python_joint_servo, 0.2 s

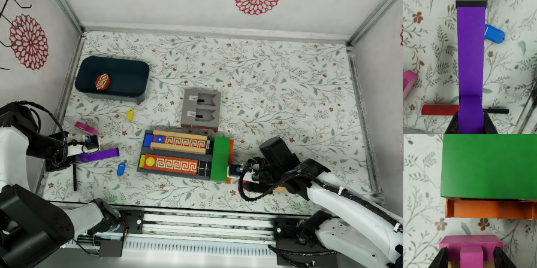R joints 37 72 31 -32 -24 -46, 150 -109 49, 2 50 -87, 100 -3 0, 49. L joints 38 81 55 -70 10 112, 177 408 103, 5 -20 -98, -96 -27 1, 20. Camera 25 37 800, 34 0 -94, 5 -100 2
right.servo_j([0.643, 1.249, 0.542, -0.552, -0.411, -0.806])
right.gripper.move(0.049)
left.servo_j([0.669, 1.410, 0.968, -1.215, 0.179, 1.954])
left.gripper.move(0.020)

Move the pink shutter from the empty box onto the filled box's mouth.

right.servo_j([0.639, 1.251, 0.534, -0.543, -0.410, -0.808])
right.gripper.move(0.048)
left.gripper.move(0.004)
